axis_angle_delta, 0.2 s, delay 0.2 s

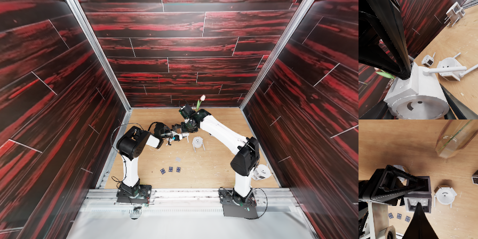R 346 4 181, 31 21 -93, 20 -97 -15, 0. L 367 13 136, 24 -97 -4, -61 -12 -78, 72. Camera -58 26 795, 63 4 -78, 5 -100 -1

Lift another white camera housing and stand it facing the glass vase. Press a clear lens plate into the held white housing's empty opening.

right position: 1.1 0.1 -2.9; rotation: 0.26 0.96 0.13 0.9
left position: -0.4 -0.4 1.2; rotation: -0.32 -0.81 -0.50 3.3; gripper: 3.1
